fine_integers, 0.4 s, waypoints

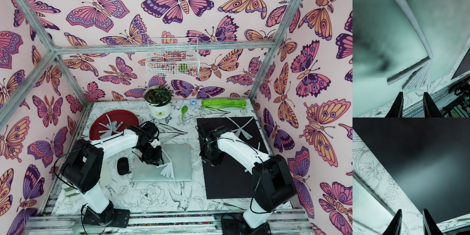R 263 -151 79, 0 0 -100, -41 -91 0, 27. L 247 94 61, -16 -46 -87, 11 -89 45, 27. Camera -102 -29 881, 62 6 -78, 8 -100 -2
26291,-15112,7856,-30658,6627,-1,2719,24712,9422,6092,26512,1008,-2460,2695

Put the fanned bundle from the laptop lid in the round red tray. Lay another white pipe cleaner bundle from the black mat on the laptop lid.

28541,-22097,7835,-30818,6246,-605,2780,26917,8578,8076,27681,3528,-634,2800
